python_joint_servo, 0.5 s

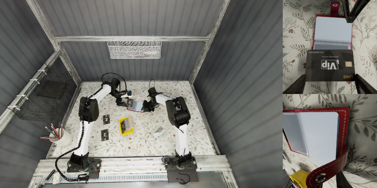R joints 18 123 83 -34 -30 32, 399 -82 22, 6 55 -84, -15 -82 -55, 19. L joints -17 142 124 -62 36 75, 464 60 57, -5 -59 -80, -100 9 -1, 84. Camera -124 -59 886, 63 -1 -78, -2 -100 -1
right.servo_j([0.316, 2.148, 1.450, -0.591, -0.517, 0.566])
right.gripper.move(0.019)
left.servo_j([-0.298, 2.486, 2.164, -1.080, 0.620, 1.307])
left.gripper.move(0.084)

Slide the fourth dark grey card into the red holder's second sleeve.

right.servo_j([0.314, 2.165, 1.453, -0.585, -0.500, 0.536])
right.gripper.move(0.016)
left.servo_j([-0.318, 2.481, 2.135, -1.039, 0.626, 1.271])
left.gripper.move(0.078)
